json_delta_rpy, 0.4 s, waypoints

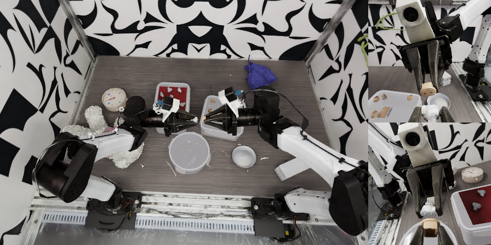R 238 -26 241, 0 99 -17, 97 -4 -26, 13. L 235 23 233, -2 -100 3, -100 2 0, 20. Camera -99 29 843, 47 3 -88, 5 -100 -1

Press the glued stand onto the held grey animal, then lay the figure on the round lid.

{"right": {"position": {"x": 0.8, "y": 2.4, "z": 1.3}, "rotation": {"roll": 0.3, "pitch": -1.1, "yaw": -0.1}, "grip": 0.00}, "left": {"position": {"x": 2.5, "y": -0.5, "z": 3.4}, "rotation": {"roll": -0.5, "pitch": -0.9, "yaw": 0.4}, "grip": 0.00}}
